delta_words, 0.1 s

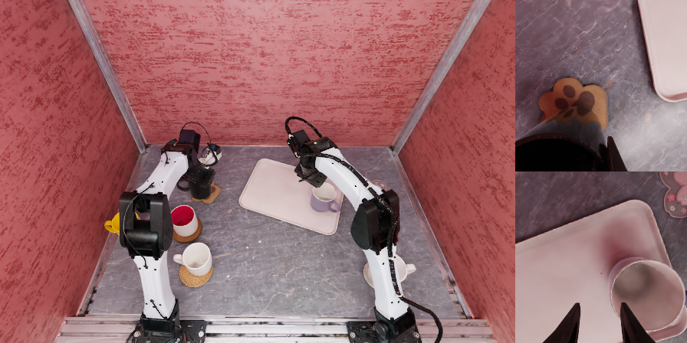R 207 754 587, 25 91 34, 77 3 -64, 39. L -172 769 587, 24 92 31, 84 -4 -53, 11. Camera 883, 1 77 63, 100 -1 0

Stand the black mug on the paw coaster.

R right 12 up 4 away 3 tipaway 1 cw 1 tipright 5 open 1 L right 6 up 18 away 19 tipaway 6 cw 3 tipright 2 close 11
